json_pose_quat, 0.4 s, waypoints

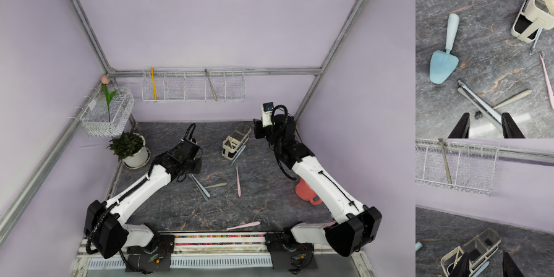R 419 -177 350, 94 17 -28, 19 -98 7, 36. L 296 113 182, 51 -23 -83, -20 -97 14, 35. Camera -114 54 884, 63 -1 -78, -1 -100 0
{"right": {"position": [0.419, -0.177, 0.350], "rotation": [0.031, -0.795, -0.099, -0.598], "gripper": 0.036}, "left": {"position": [0.296, 0.113, 0.182], "rotation": [0.096, 0.953, -0.080, 0.276], "gripper": 0.035}}

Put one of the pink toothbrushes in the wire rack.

{"right": {"position": [0.315, -0.284, 0.287], "rotation": [0.008, -0.888, -0.031, -0.458]}, "left": {"position": [0.297, -0.023, 0.108], "rotation": [0.022, 0.981, -0.033, 0.188], "gripper": 0.036}}
